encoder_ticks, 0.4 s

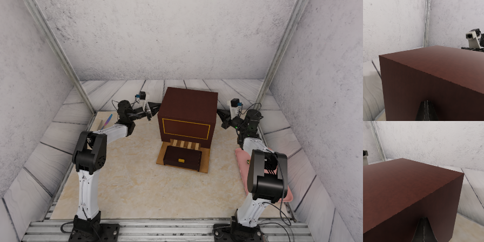R joints -10 99 61 35 -53 2, 487 -254 268, 73 68 -5, 67 -73 -8, 0. L joints -12 129 92 48 56 -13, 537 43 262, 36 -93 10, -93 -35 8, 0. Camera -129 -73 881, 67 1 -74, 0 -100 -1
1936,3178,2747,2447,1442,2068,0,1906,3514,3092,2593,2684,1897,0

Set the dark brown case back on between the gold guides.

1952,3186,2674,2507,1431,2054,0,1908,3573,3052,2667,2685,1888,0
